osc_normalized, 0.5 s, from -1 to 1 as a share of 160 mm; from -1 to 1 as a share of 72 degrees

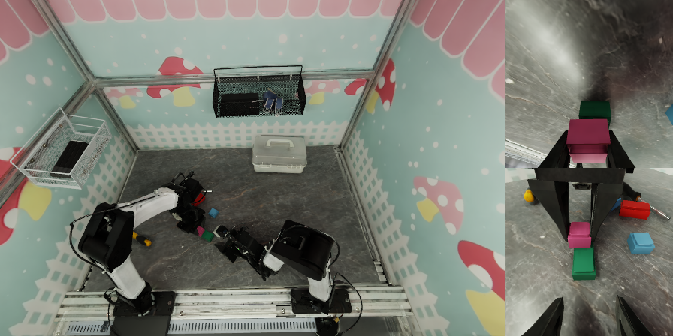R 210 53 41, 46 76 -45, 86 -52 0, 50. L 252 147 44, -15 -19 -97, 86 -51 -3, 31. Camera -100 -79 898, 62 0 -79, -1 -100 -1

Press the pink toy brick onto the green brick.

[0.006, 0.007, -0.019, -0.002, -0.001, 0.003, -0.11, 0.002, 0.001, 0.005, 0.000, -0.002, 0.000, 1.00]
